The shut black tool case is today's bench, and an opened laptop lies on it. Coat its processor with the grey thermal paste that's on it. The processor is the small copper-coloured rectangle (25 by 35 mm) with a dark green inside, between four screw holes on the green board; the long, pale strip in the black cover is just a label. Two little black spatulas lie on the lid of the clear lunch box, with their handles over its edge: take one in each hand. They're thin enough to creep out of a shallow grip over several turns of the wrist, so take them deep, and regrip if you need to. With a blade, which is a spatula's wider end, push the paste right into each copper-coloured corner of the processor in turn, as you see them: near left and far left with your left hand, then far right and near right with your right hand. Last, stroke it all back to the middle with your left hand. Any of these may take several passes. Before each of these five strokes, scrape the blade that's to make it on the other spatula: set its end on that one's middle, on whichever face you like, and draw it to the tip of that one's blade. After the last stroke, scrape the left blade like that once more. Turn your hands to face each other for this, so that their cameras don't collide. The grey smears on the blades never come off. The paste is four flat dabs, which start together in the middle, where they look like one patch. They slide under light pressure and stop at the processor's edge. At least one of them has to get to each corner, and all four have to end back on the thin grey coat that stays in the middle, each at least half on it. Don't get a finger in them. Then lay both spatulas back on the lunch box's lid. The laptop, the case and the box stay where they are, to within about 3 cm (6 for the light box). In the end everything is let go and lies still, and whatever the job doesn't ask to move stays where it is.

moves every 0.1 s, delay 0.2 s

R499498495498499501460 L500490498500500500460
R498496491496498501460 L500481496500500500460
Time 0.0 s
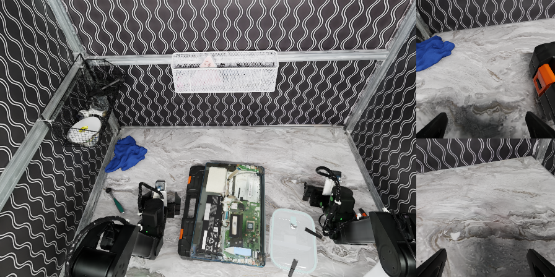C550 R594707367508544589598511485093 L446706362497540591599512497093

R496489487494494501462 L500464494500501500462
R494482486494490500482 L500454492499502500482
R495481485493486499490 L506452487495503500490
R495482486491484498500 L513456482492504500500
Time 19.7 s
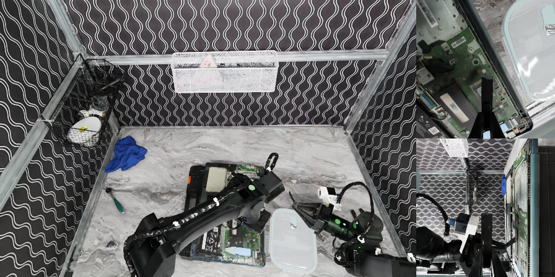C550 R556676333416500554499600499009 L523689323514599508579494439009

L489506494497502506491
L489506493497502505491
L491505494497502505491
L493504496498501504491
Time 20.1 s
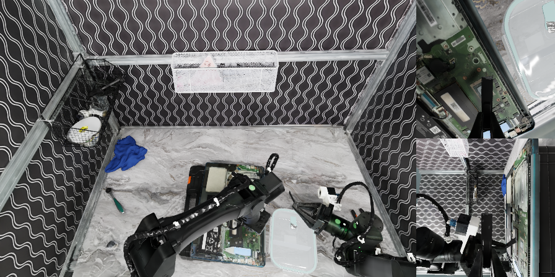C550 R556676333416500554499600499009 L523689323513599508579494438009

L495504497498500503491
L497502498
L499501499
hold
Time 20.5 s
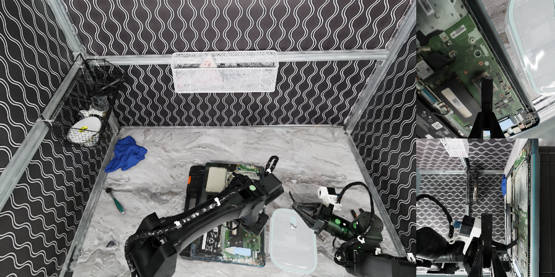C550 R556676333416500554499600499009 L521690322510599506578496437009

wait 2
L499503500
L498508500
L498511500
L500511501
L503508503502500497491
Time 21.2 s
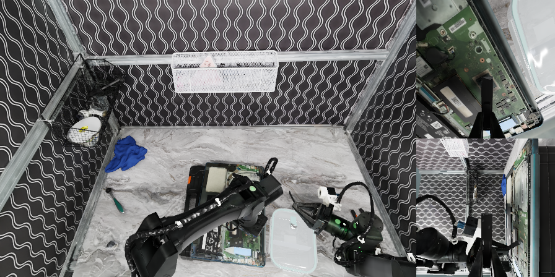C550 R556676333416500554499600499009 L520692321507600504578497438009

L502507502
L500506501
L499506500
L497505499
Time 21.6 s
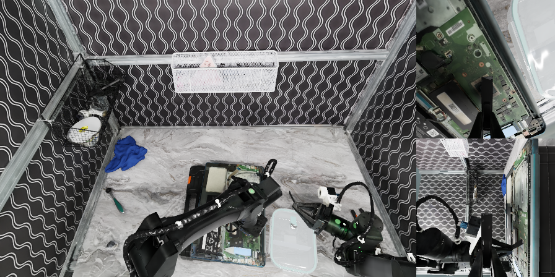C550 R556676333416500554499600499009 L521693322510599506578496437009

L496505498
L495504496
L494504495
L493503494
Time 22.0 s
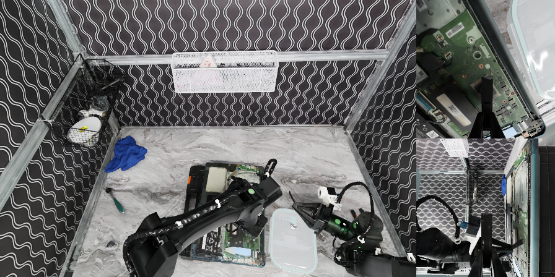C550 R556676333416500554499600499009 L521693322511599507578496437009

L492503493
L490503491
L489502490
L488502489497500502491
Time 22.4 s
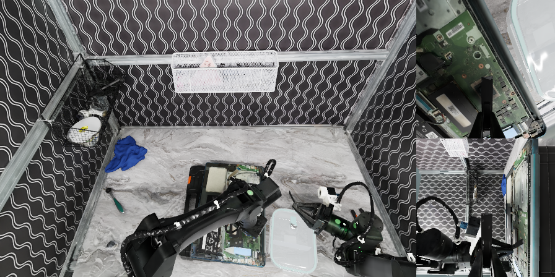C550 R556676333416500554499600499009 L521694322512599508578496437009

L488502488497500502491
L488502488497499502491
L488501487497499502491
L488501487497500502491
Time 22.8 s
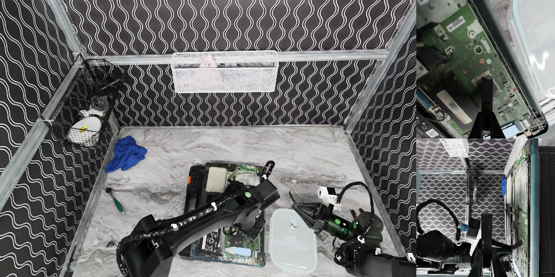C550 R556676333416500554499600499009 L519694321512599508578496437009

L488501487497500502491
L489502488497499502491
L489502488498499502491
L489501488
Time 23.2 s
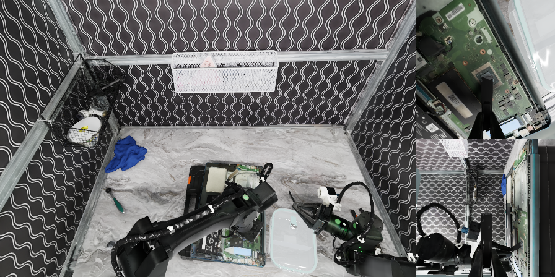C550 R556676333416500554499600499009 L517694319511599508577496437009

L489501488
L490501489
L489501490
L489501489498498501491
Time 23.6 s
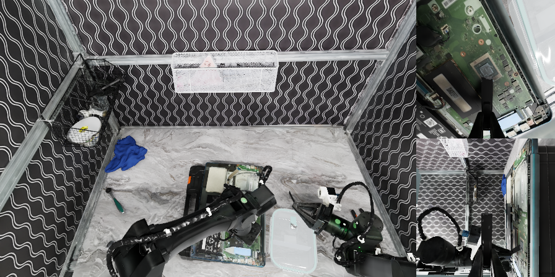C550 R556676333416500554499600499009 L516694317511599507577496436009

L489501488497499501491
L489501488497499501491
L490501487497499501491
L491501489497499501491
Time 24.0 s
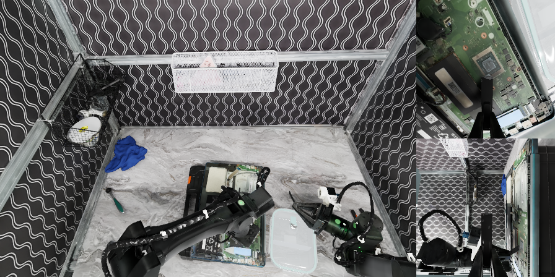C550 R556676333416500554499600499009 L514694316511599508577497437009

L493501491497499501491
L494502493497498501491
L495502494
L500500500500500500491
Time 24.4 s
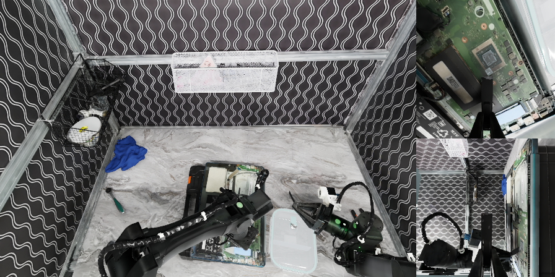C550 R556676333416500554499600499009 L513694314510599508577497436009

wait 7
L500497500
L500495500
L500490500
L500484500
L511480503502497488491
L522478507504494476491
L521473505503489464491
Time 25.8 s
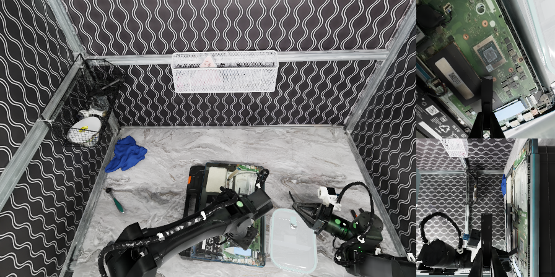C550 R556676333416500554499600499009 L513693314509599507577497436009

L521464504503485454491
L518456506501482448491
L519452506499482445491
L519451506496484444491
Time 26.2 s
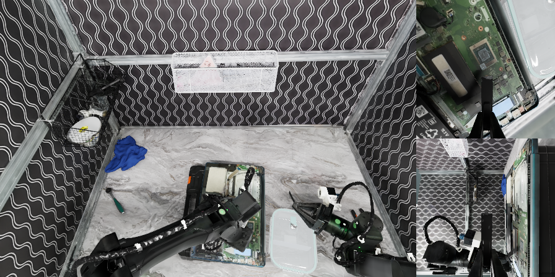C550 R556676333416500554499600499009 L513690312533594510580478444009

L518449505494486443491
L516449507492489445491
L514447509492491447491
L513449512494494451491
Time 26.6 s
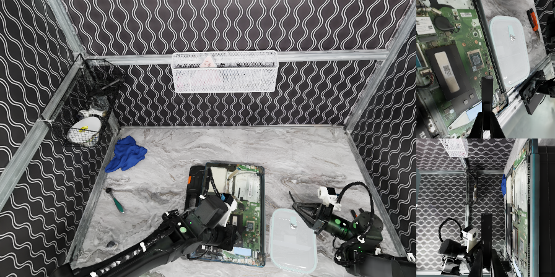C550 R556676333416500554499600499009 L512685312568572515571440463009

L511452513495497455491
L510455512497499459491
L509456512499500462491
R488500496500495500492 L509460509499501466491
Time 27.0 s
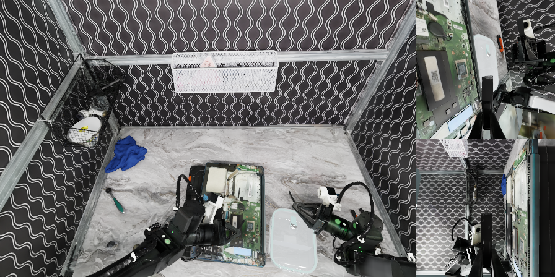C550 R556676333416500554499600499009 L512681315588544518547414480009

R475501492500491500492 L509463508500501468491
R456502487500484500492 L509464505500501470491
R445501485501481500492 L508467502500502472491
R444498489502481500492 L506472501498501475491
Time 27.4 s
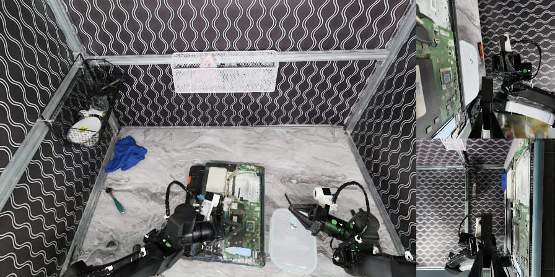C550 R551677331412501548499600497009 L514680318596523519525404491009

R448493495505483500492 L505477499498501478491
R461491502507490501492 L508484497497502485491
R470491505507495501492 L511488497496502490491
R484491506506499501492 L509485497500502492491
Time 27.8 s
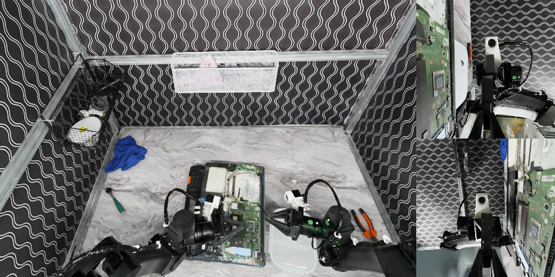C550 R532680325403503524501600493009 L516681319598510519510401502009

R492490506506501501492 L506482499502501492491
R498491507505502501492 L503479502505500493491
R498493505504502501492 L502478502506500493491
R498493504504501501492 L502479502506500493491
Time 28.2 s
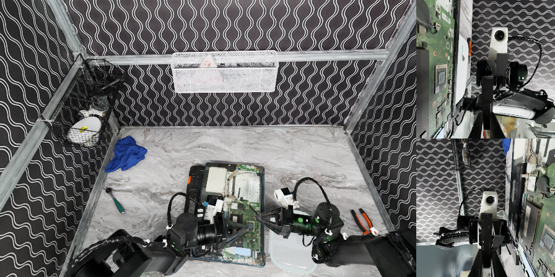C550 R527679325402503521501600494009 L518683318598510517508401509009

R498493504504501501492 L502479502506500493491
R499493503504501501492 L502481502506500494491
R499495502503501501492 L501485502505500496491
R500496501 L501490501504500497491
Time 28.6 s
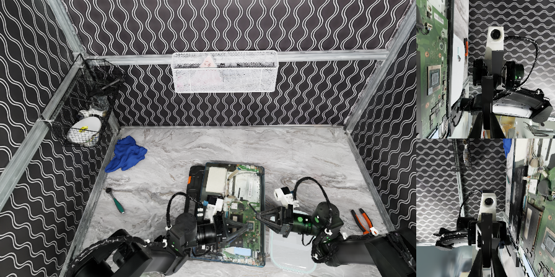C550 R527679326402502521501600496009 L518681318598506517505400507009

R500497500 L500494500
L500497500
hold
hold
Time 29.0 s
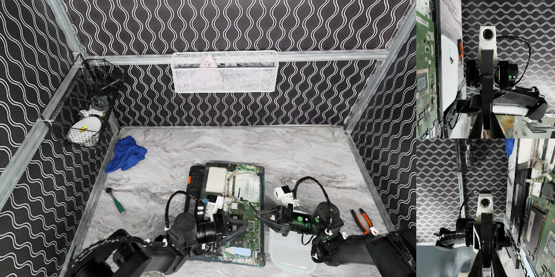C550 R527678326403501522501600498009 L519678318598503517502400504009

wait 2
L502502502
L504502503
L506503505
L506505505
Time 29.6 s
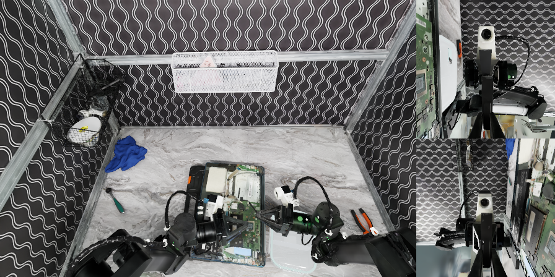C550 R527678326403501522501600498009 L519678319599502517501400503009

L505507505
L504506503
L502506502
L501506501
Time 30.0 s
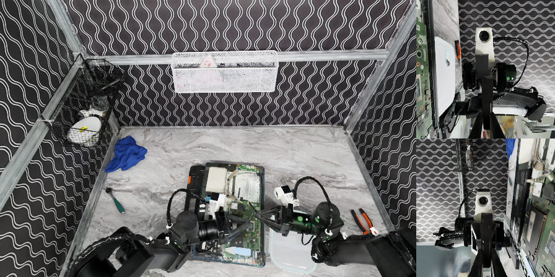C550 R527678326403501522501600498009 L520677320599501517501400502009

L501507501
L501507501
L501506501
L501504501
L500502501
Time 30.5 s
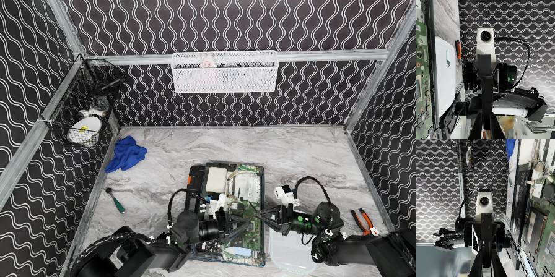C550 R527678327403501523501600498009 L521678320599502517501400503009

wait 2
L501501502
L502501502
L500501505
R499501498 L498501507
R498501497 L497501508
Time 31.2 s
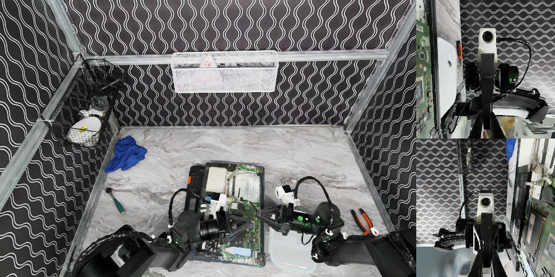C550 R527678327403501524501600498009 L521678320599502517502400503009

R498501497 L496500508
R498501496 L495500509
R498501496 L494500511
R498501496 L495500512
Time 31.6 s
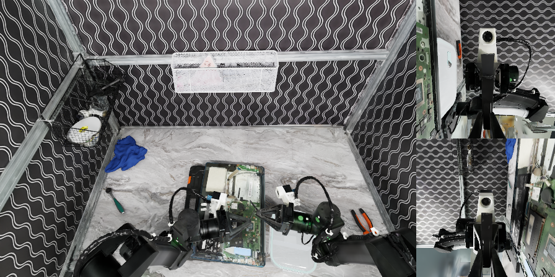C550 R527678328403501525501600498009 L521678321599502516502400503009

R498500497 L495501512
R498501497 L495500513
R498501496 L494500513
R498501496 L494500513
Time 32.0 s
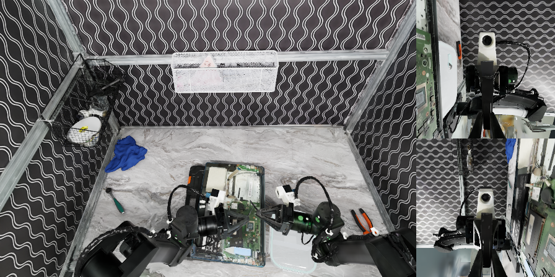C550 R527678328403501525500600498009 L520678323599502515501400503009

R498501496 L494501513
R498500496 L494501513
R498501497 L494501513
R499501497 L493501513
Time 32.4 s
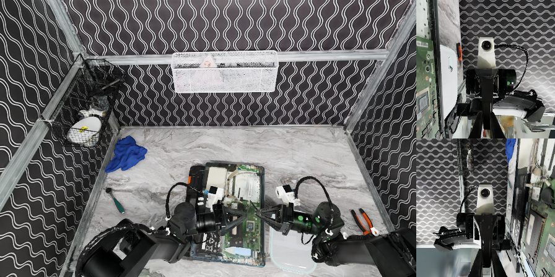C550 R527678328403501525500600498009 L518678326599502515501400502009

R499500497 L494501513
R512500500500502500492 L490508509495498505491
R526499503500507500492 L487515505491497509491
R548499513500518500492 L488518499489497514491
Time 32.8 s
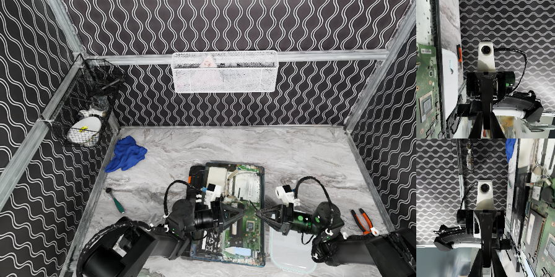C550 R527677327403501523500600498009 L517678328599502515501400502009

R566498522499527500492 L490514493490496517491
R567501524497528499492 L493511490491496520491
R561504522495526500492 L495511489491496522491
R548508518493522500492 L496514487490496524491
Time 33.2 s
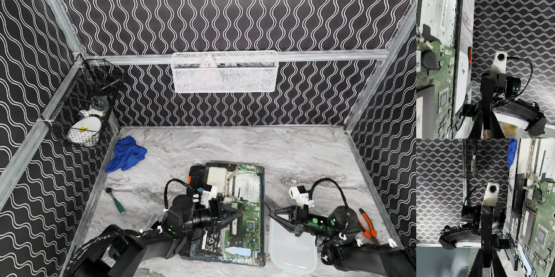C550 R539675327405499532500600502009 L514681329597514519512401510009

R540510516493519501492 L494518485489495526491
R527509513493514501492 L492520484489494529491
R519508511494512501492 L491519484489493532491
R514508510494510501492 L490517483489492535491
